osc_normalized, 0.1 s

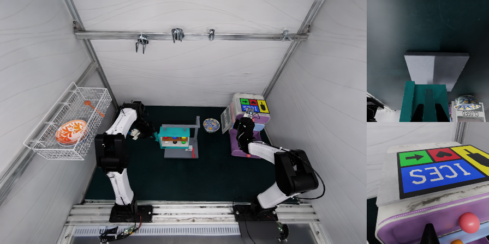R 462 -318 201, 90 -39 -22, -40 -92 -1, 0. L 363 224 144, -2 -42 -91, 100 -1 -2, 10. Camera -125 64 865, 64 -2 -76, -1 -100 1

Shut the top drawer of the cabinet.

[-0.062, 0.049, 0.010, -0.056, 0.001, 0.015, 1.00, 0.000, 0.000, 0.000, 0.000, 0.000, 0.000, 1.00]
